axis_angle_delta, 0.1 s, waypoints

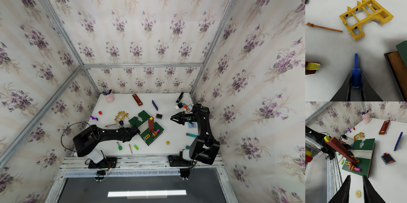R 247 -229 244, 24 87 -42, 80 -43 -42, 22. L 253 178 18, 60 36 -72, 50 -87 -2, 16. Camera -128 -71 883, 65 -1 -76, -2 -100 0

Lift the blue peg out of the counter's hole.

right position: 0.0 1.1 -1.1; rotation: 0.06 0.98 -0.19 19.9; gripper: 2.2
left position: 0.0 0.0 0.0; rotation: -0.77 -0.63 0.00 0.1; gripper: 4.3
